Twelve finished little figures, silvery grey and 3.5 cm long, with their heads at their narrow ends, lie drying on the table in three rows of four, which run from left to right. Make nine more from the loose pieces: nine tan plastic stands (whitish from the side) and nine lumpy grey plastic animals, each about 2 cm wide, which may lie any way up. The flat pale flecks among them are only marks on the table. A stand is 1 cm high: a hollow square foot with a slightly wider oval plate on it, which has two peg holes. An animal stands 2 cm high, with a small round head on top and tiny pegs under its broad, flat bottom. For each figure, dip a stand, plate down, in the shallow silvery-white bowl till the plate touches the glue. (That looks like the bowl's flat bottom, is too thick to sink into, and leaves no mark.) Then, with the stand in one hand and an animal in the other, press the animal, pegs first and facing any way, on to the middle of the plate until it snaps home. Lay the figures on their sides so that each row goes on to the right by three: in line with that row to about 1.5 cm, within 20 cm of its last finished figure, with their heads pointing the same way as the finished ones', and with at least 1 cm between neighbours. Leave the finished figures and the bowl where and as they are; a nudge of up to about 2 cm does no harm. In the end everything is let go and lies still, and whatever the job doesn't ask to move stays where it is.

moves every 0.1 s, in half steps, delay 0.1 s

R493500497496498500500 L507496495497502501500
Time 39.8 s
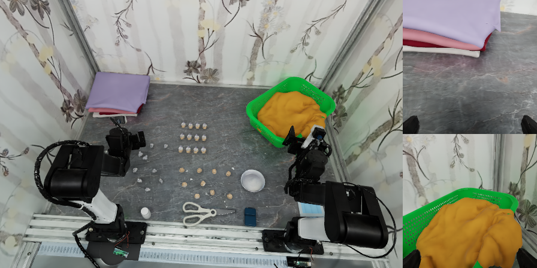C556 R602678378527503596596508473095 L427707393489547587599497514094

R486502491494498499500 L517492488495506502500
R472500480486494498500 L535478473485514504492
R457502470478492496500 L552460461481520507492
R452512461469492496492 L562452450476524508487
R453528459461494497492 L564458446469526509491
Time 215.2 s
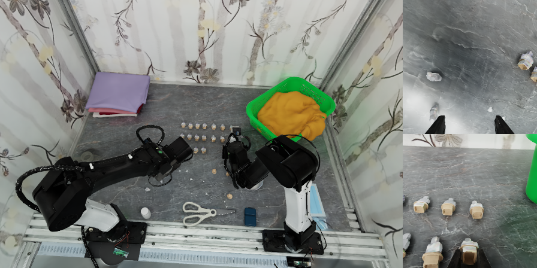C556 R537715392497537593600500503021 L469705352490590542579482559043

L453526497527500544500
R500492496 L450526502528498547500
R498482490 L447524503528496547500
R497462479493496497500 L455514505524496538500
R495436469489492495500 L464508505521496530500
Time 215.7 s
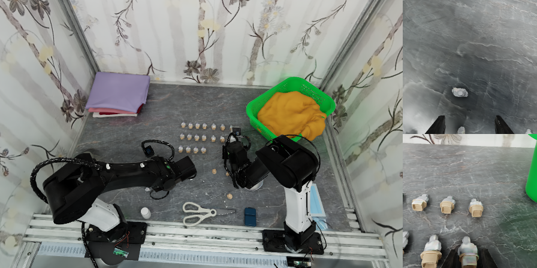C556 R538715392498538592600499502026 L461711349469578554584496555043

R495434455479486488500 L477500507513496520500
R493458441468480480500 L485500504509498513500
R490500424453474473507 L488500503504498511500
R487524416447470468507 L489502499502500510500
R485530411444466469509 L490504497500500509500
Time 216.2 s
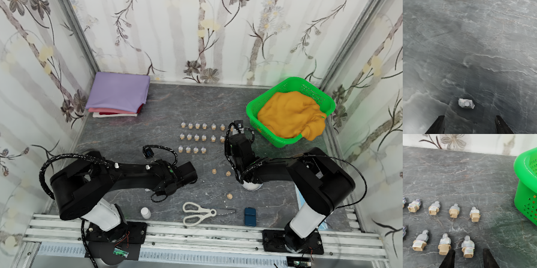C556 R538701386495547588600496508030 L459711351463571560583497556043

R485528406446464469505 L490504497498500508500
R488524405447462472505 L490504497498500508500
R488520405448460475500 L493504497
R490518406449458477500 L493502497
R488514405451458478500 L495502497
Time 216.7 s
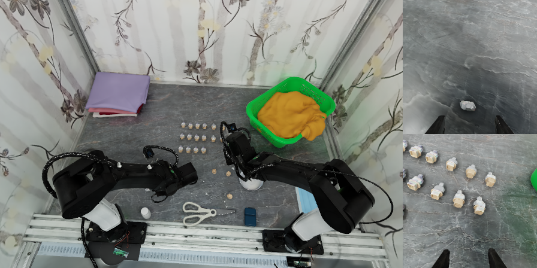C556 R535703373490571570595486528039 L458711351461570560583499556043

R489514404450456480500 L496500498
R490512406451456483500
R495510424462464486500
R496516431463464489500
R497520437464466492500
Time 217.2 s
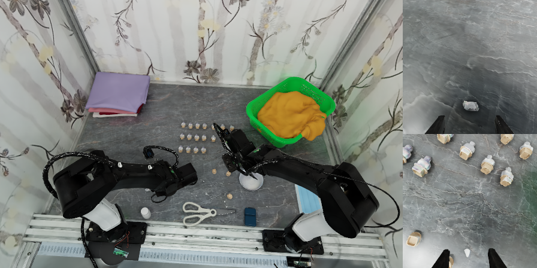C556 R534704362486586548586487549039 L458711350460570560583500556043

R497516447468468493500
R496520454470470494500
R499528460472474493500
R500530462474476494500
R500528464473476496500
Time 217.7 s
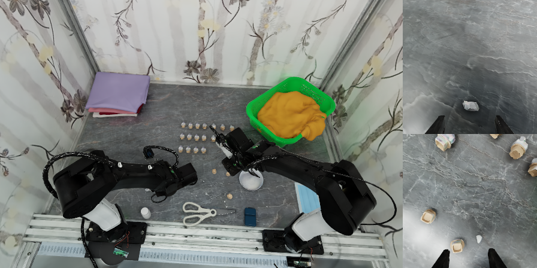C556 R532707357483592534578492562039 L458711350460570560583500556043

R500520469477480498500
R499518470479480498500
R500518469479480498500
R501516470481484498500
R502512472486486498500
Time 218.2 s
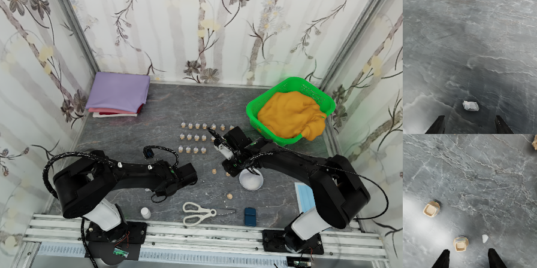C556 R532709355482595526573496568039 L458711350460570560583500556043

R501506474487490498500
R501506476489492499500
R501506476489492499500
R501506476489492499500
R502504479489494499500
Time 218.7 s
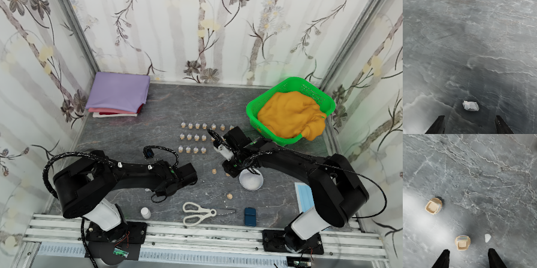C556 R532710354481596522571497571039 L458711350460570560583500556043

R501504485492496498500
R500502491
hold
hold
hold
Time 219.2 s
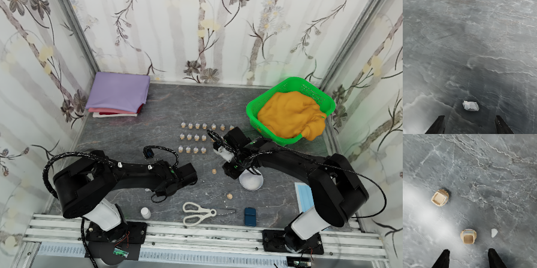C556 R533711352481597518569500572039 L458711350460570560583500556043

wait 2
R499510502502498501500 L496506509492506494500
R498520504502494501500 L492512516486512489500
R496528503502494501500 L493520519482514487500
R498532499 L504522515483518485500
R502532496 L514524511485520486500
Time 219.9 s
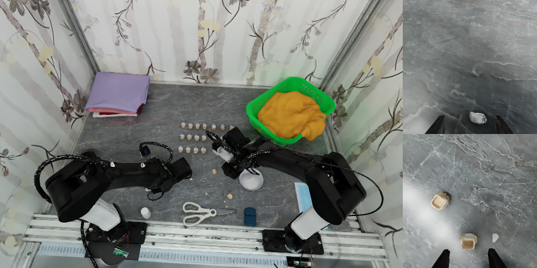C556 R532712352481597518568500574039 L454712352461572557584502555043

R502528496 L518522509487518485500
R502524496 L519518507492512485500
R502522496 L522516506495510487500
R504524495 L519518502499506488500
R504522495 L516520503498504490500
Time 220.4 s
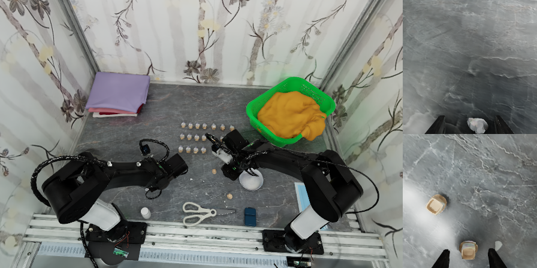C556 R532715353481596518567500574039 L454716353467577554587503549043

R503520493 L513516502498504490500
R504516495 L513512502497504492500
R505512494 L511508501499502493500
R505512494 L513506502499502493500
R506512492 L511506501499502493500
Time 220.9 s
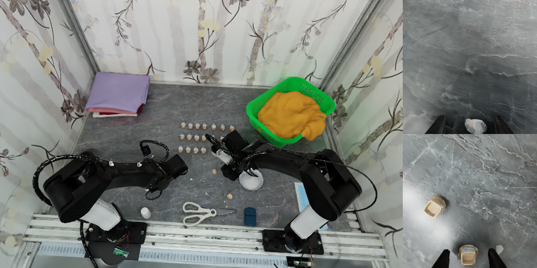C556 R532717353481596518567499574039 L455718354468578555588502548043

R505510494 L511506501499502493500
R502506496 L509506500498502495500
L507506499
L504504500
hold
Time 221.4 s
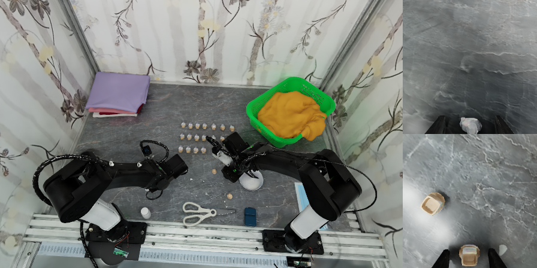C556 R532718352481596518567500574039 L456718354471579555588500547043

hold
R501500498500500500495 L498500499500500500495
R500500500500500500495 L498500499500500500495
R500500500500500500490 L498500499500500500490
R500498500500500500490 L499498502500500500490
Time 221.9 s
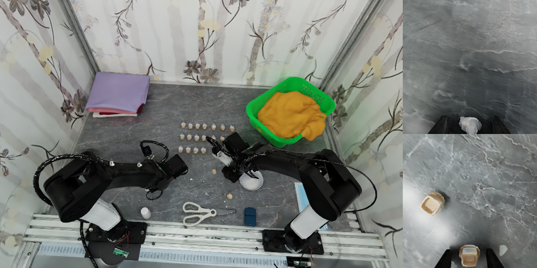C556 R532718352481596518567500574033 L456719354471579554588500547038

R500498500500500500490 L499498502500500500490
R500498500500500500490 L499498502500500500490
R500498500500500500490 L502498501500500500490
R500498500500500500490 L502498501500500500490
R500498500500500500492 L502498501501500498490
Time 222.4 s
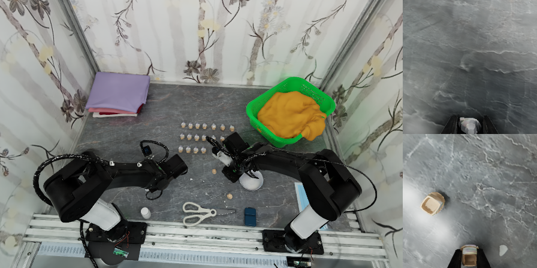C556 R532718352481596518567500574015 L456719354471579554588500547021

R500500500500500500493 L500498500500500500490
R500500500500500500495 L500498500500500500495
R500498500500500500495 L502498501500500500495
R500500500500500500505 L500498500500500500495
L500498500500500500505
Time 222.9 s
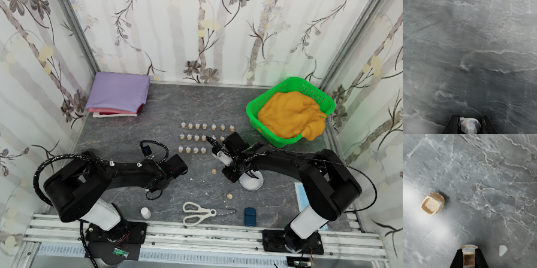C556 R532718352481596518567500574013 L456719354471579554588500547020

hold
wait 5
R500486500 L504488502499500497500
R502472501 L506478501499500493500
R505436498500502500500 L515456505495500482500
R510400498501504503500 L524440510492500471500
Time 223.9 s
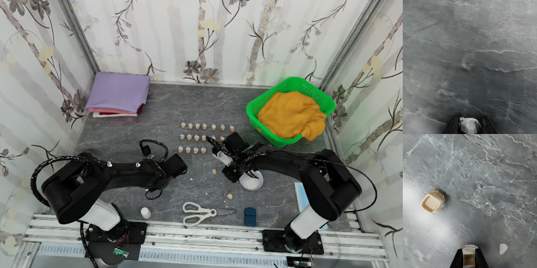C556 R533718351482597517567500574013 L456717353472580553588499547020

R532390498503510504500 L533434509487502463500
R558402490502514501500 L539438506481504457500
R585452477496518498500 L545458499478506458500
R593488469495518496500 L550472498475506459500
R582510468495516496500 L550484498479506465500
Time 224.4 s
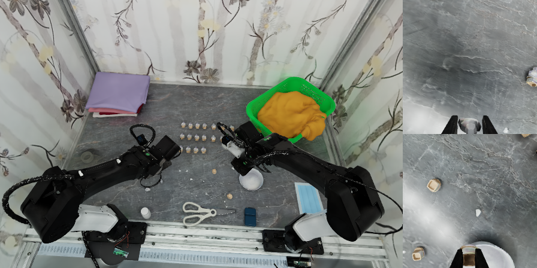C556 R541701352480596521573500569013 L461705356492588548585481550020

R566536470495512497500 L559484502479506461500
R549552481498510499500 L569480509477504456500
R531560486500506500500 L576478512474504452500
R514556494505504503500 L582476515473502449500
R505538498509500504500 L582472511472502448500
